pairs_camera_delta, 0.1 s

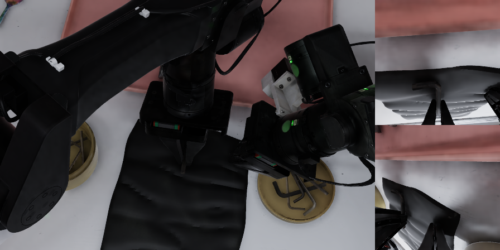R 66 42 743, -60 26 76, 78 41 48, 0. L -3 38 736, -3 72 69, 98 14 -11, 5. Camera 701, 3 -44 -90

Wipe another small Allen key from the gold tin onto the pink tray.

R: position x=+3 y=+3 z=+2 rotation rx=-0.7 ry=+1.3 rz=-0.7 | L: position x=-7 y=+32 z=-9 rotation rx=-2.4 ry=-0.9 rz=-0.2 grip=-5
